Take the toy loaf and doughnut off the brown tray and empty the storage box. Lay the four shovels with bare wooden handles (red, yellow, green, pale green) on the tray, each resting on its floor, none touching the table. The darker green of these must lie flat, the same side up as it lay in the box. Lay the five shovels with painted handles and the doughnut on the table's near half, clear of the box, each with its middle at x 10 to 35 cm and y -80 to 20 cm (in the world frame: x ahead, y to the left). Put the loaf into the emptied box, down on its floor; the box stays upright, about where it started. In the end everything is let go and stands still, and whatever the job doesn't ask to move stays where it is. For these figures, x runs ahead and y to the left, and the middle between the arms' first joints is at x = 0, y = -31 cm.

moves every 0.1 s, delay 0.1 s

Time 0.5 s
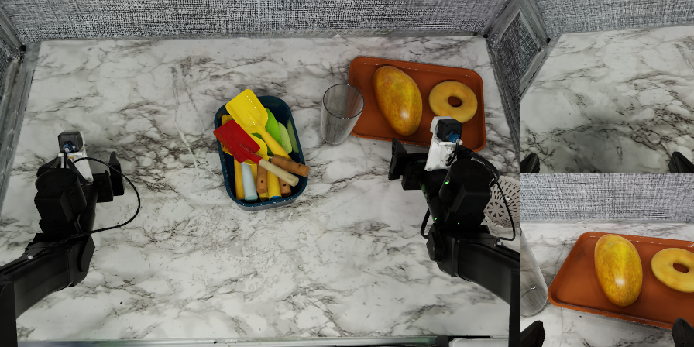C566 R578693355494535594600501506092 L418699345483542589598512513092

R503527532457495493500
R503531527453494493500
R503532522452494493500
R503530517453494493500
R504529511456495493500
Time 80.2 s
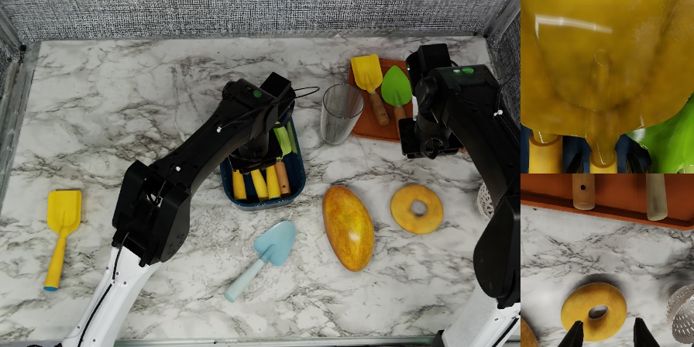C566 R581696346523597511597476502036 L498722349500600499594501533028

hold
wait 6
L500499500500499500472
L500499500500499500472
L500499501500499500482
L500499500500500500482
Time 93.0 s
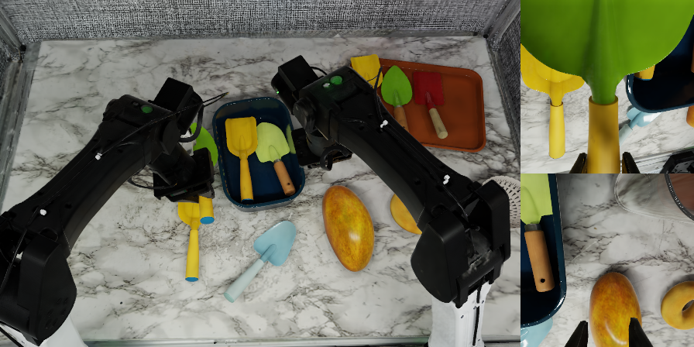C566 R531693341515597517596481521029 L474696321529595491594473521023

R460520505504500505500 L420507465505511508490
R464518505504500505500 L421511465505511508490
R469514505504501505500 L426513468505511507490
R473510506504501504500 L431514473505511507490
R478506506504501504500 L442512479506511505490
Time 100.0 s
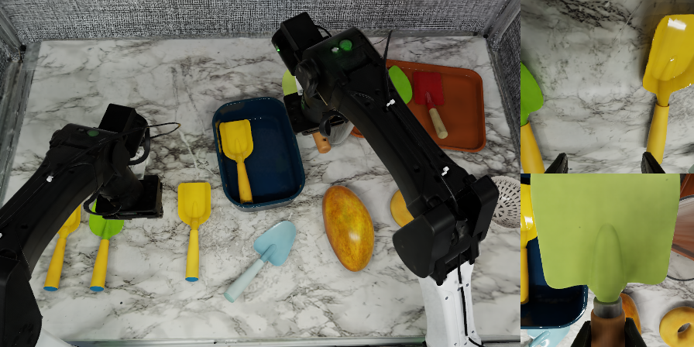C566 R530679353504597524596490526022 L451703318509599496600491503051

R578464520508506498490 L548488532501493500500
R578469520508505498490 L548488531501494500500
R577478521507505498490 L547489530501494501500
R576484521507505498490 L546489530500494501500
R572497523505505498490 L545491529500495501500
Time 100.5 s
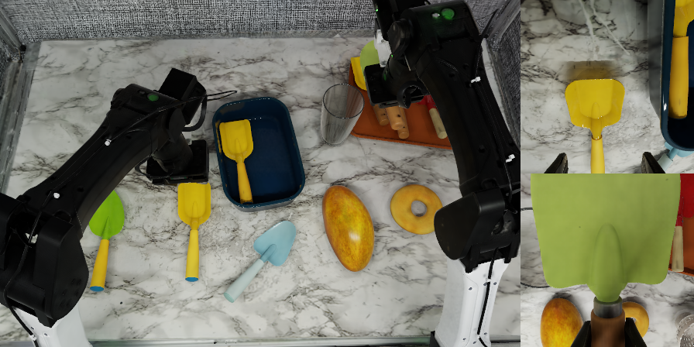C566 R563675362510597523598487513022 L471699334511599500599489505051

R569509526504505498490 L544492528501495501500
R565525528502504499490 L538495523500495502500
R563536529501504499490 L533497519500496502500
R562540528501504499490 L525501514499496502500
R561540528503504499490 L518504510497497503500
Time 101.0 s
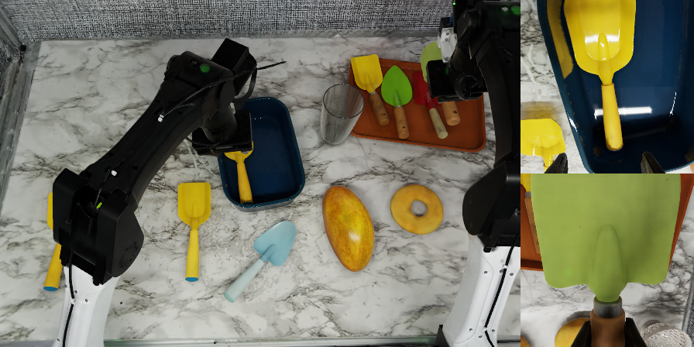C566 R592686369514597518599485502022 L489697347512599505599488507051

R557537528503503499490 L510510504496497503500
R553532528504502499490 L505515499496497504500
R541526526504501499490 L499516494496498504500
R530523521503500500490 L499514495497498503500
R515516515503499500490 L499512497498499502500
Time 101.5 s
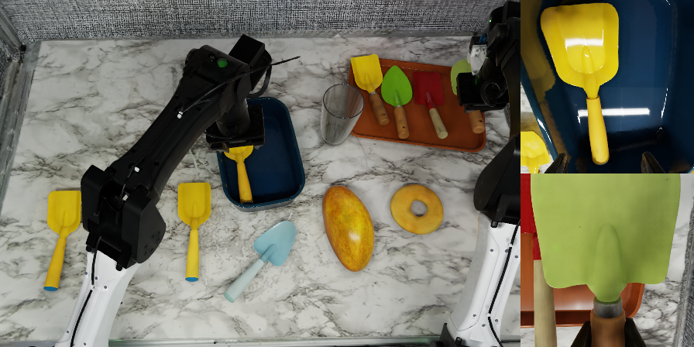C566 R614705376515598512599486496022 L493700350510599502599489509051

R506510511503498500490 L501508499
R502501507503499500490 L502504501
R502497507504499499490 L502502501
R502496507504499499490 L502502501
R502496506503500499490 L502502500
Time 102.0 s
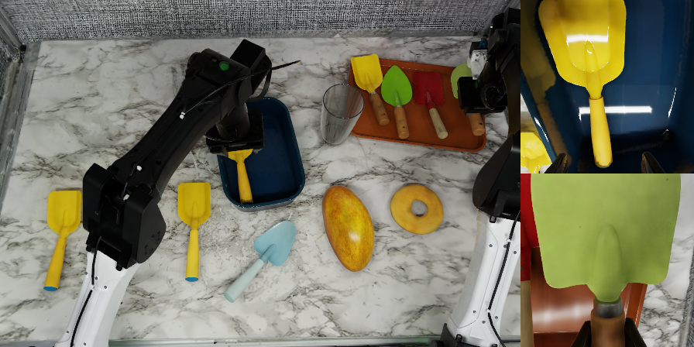C566 R616711378514598511599486497022 L492702349509600501599491509051

R502492506504500499490 L502502500
R502491507504500499490 L501502500
R502491507504500499490
R502492505503500499490
R501492504503500499490
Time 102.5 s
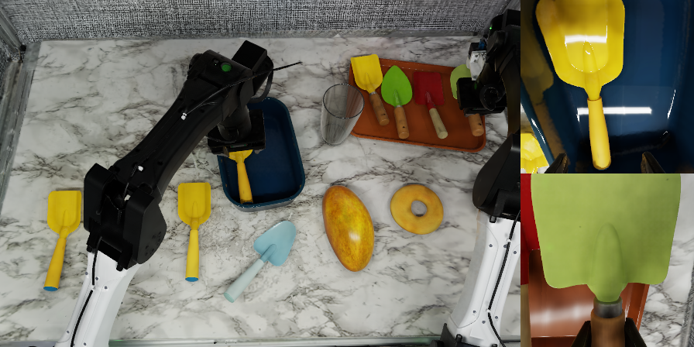C566 R616712378514598512599486497022 L493702349509600501599491510051

R501493503
R501494502
R500495501
R500495500
R500495500
R500495500
R500495500
R500495500
R500496500
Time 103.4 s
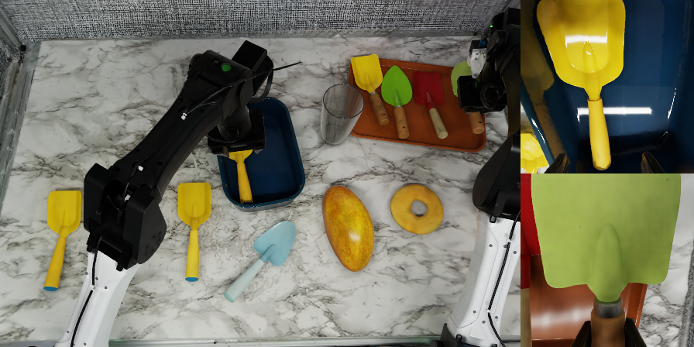C566 R616711379515598513599486497022 L493702349509600501599491510051

R500497500
hold
hold
hold
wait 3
R500506499499500502490 L502500495502498506479
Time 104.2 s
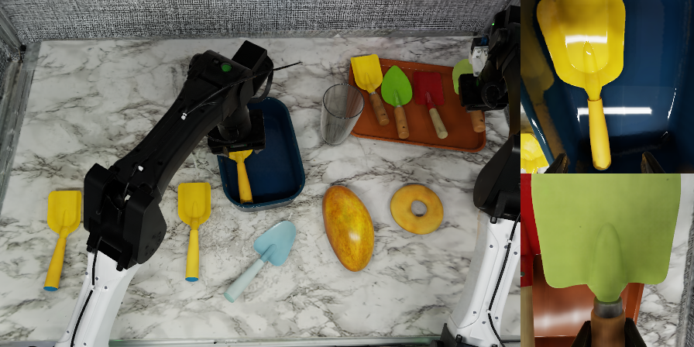C566 R616709380515598514599486497022 L493702349509600501599491510051

R500511499498501503490 L505501490504496511479
R499517499497501505490 L505511486503495515487
R500524499495501506490 L504520484501494517500
R500532497494501505490 L495534489498495515500
R500540494492501505490 L488543494495495512500
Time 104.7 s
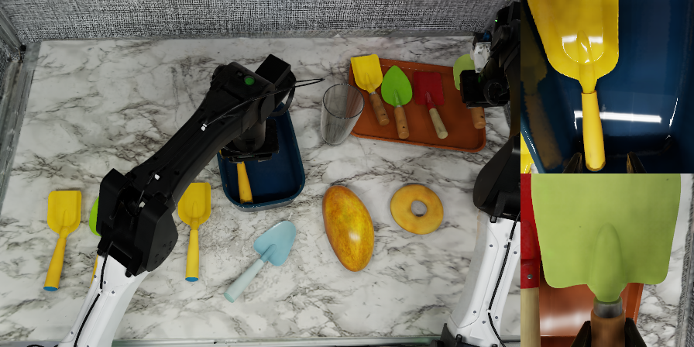C566 R616708381513598517599487497022 L497705345497600504599502512030

R499541490491501505490 L487539498495497508500
R499539492492501504490 L490532503497497505500
R499537492492501504490 L493523505499498503500
R500536493493501503490 L493518506500498502500
R500534493493501503490 L494511505
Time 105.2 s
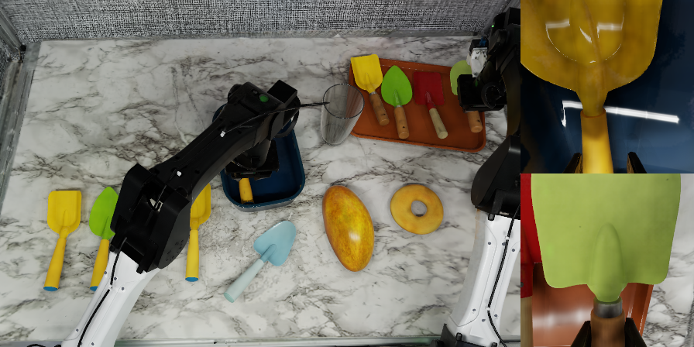C566 R616713381511598514599489497022 L494719343488599497598513513030

R500530494494501503490 L495506504
R500528494494501503490 L496503504
R500527494495501503490 L495502503
R500525494495501502490 L495502503
R501525494495501502490 L495502503
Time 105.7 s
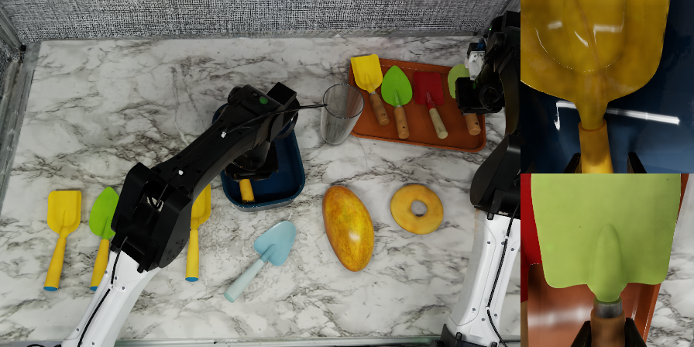C566 R616715380511599512599490497022 L494721343488599498598513513030

R500522495495501502490 L496502502
R500517496496501502490 L497502501
R500507498
R500498500
R499498499
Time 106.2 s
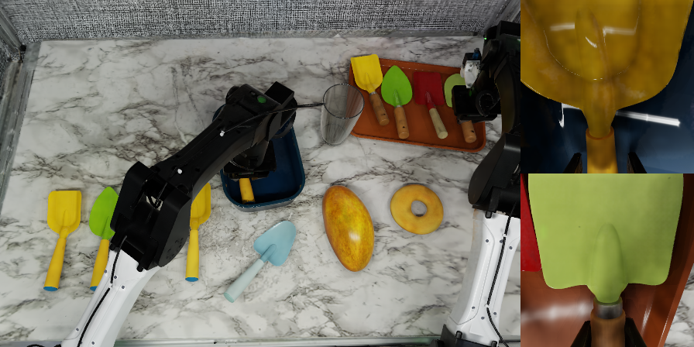C566 R616721379509599508600491497022 L493721344487599498598514514030

R499498499
R500498499500500500530 L500500499499500500471
R500498499500500500530 L500500499499500500470
R500498499500500500525 L500500500499500500480
R500498499 L500500500499500500480
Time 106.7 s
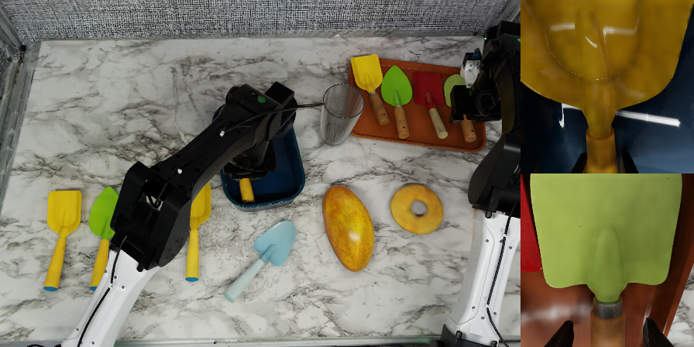C566 R616721379509599508600491496050 L493721344487599498598514514021

R500498499 L500500500500500500480
R500498499
R500498499
R499488499501500499500 L500490500
R498478500503500499500 L500480500
R498460501507500498500 L500467500503500498490
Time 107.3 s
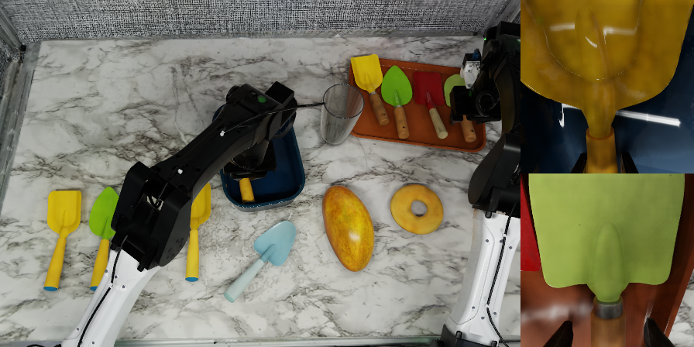C566 R616722379509599507600492496051 L493721344486599497598514514021

R497442503511500496500 L501456500506500496490
R490435498512499496500 L499443499508500494490
R483437495511498497500 L500426500512500492490
R466451480503496500500 L493422493511501492490
R450463470495495502500 L486428485509501495490
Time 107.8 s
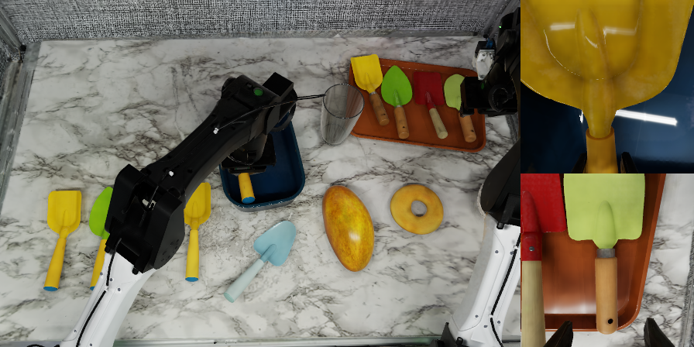C566 R614705374510599513599490495051 L493711344489599501598511515021

R435474458491493503500 L469451467502503500490
R430478451491492504500 L457469456497504503490
R430481445494492503500 L447487448496506504490
R434481448498493503500 L447493451499507502490
R435486451500493503500 L449498455504509499490
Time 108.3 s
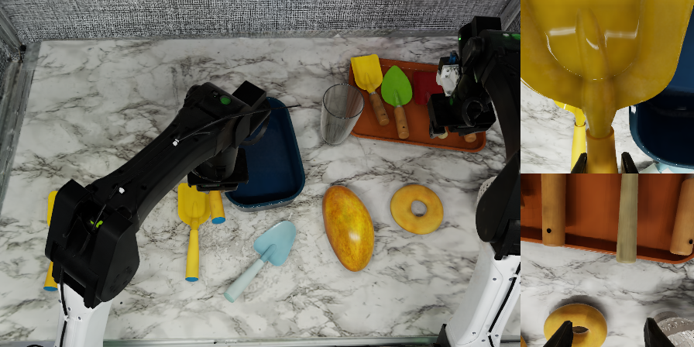C566 R590697355506600502600494506051 L477701326484599493598517513021

R435492454501493503500 L451501460507509496490
R434500456501493503500 L454506470509509495490
R434505455501494503500 L457510480510509494490
R439507459502495503500 L465511492510508495490
R443507462503497503500 L470512498510508495490
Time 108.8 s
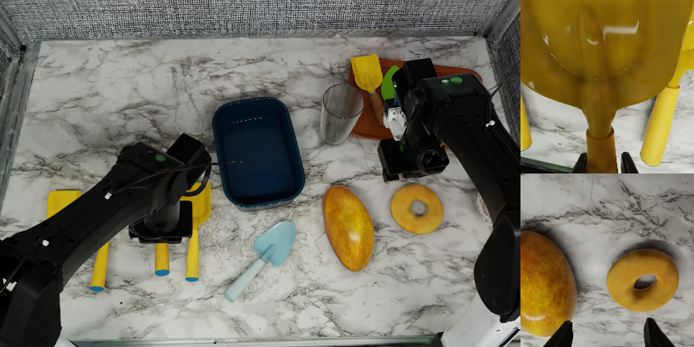C566 R565697331503600497598497519051 L455707305483598491598518507021

R453505471503499503500 L481507504510507496490
R459504476504500502500 L487503506509507496490
R470502485504501502500 L496497509509506497490
R478501489503502502500 L500494509508505497490
R487498497503502502500 L502492508507504498490
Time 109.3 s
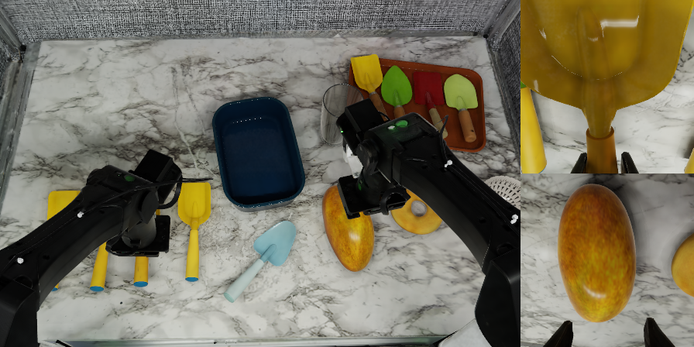C566 R549700318502600497597499523051 L447712302484599494599516504021

R492497500503501501500 L501492506506503498490
R495497501503500501500 L501492505506503498490
R496497501 L501492505506503498490
R496497501 L501493504505502498490
R496496500 L500496503503501499490
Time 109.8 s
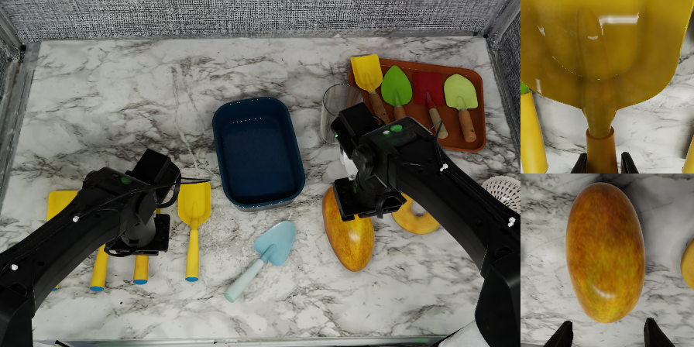C566 R547700317501600498598500521051 L447711304486599499599514502021

R497497500
R498498500
hold
hold
hold
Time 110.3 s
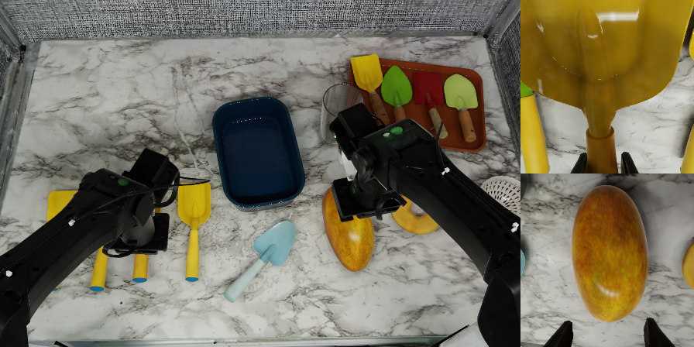C566 R546699317500600499598500522051 L447710304486599501599514502021

R501505500500500499540 L501503500
R501509501500499499540 L501507500500501500490
R501513501500499500522 L501513499499502499490
R500515503 L501517500499503499490
R500518504 L502519501499503499490
